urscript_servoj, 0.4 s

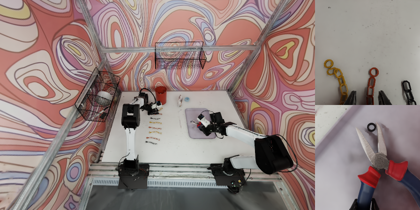R joints 14 77 34 -18 -13 -20, 275 -194 41, 40 34 -85, 62 -79 -2, 16. L joints -4 131 96 -44 44 77, 456 150 29, 8 -70 -71, -100 -9 -2, 27. Camera -154 115 880, 63 3 -78, 0 -100 -4
servoj([0.2492, 1.3370, 0.5867, -0.3201, -0.2302, -0.3575]) # right
rq_move(211) # right
servoj([-0.0778, 2.2935, 1.6812, -0.7680, 0.7678, 1.3400]) # left
rq_move(181) # left

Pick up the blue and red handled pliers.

servoj([0.2149, 1.3066, 0.5320, -0.2298, -0.2594, -0.3922]) # right
rq_move(251) # right
servoj([-0.0778, 2.2524, 1.6779, -0.7622, 0.7714, 1.3391]) # left
rq_move(180) # left
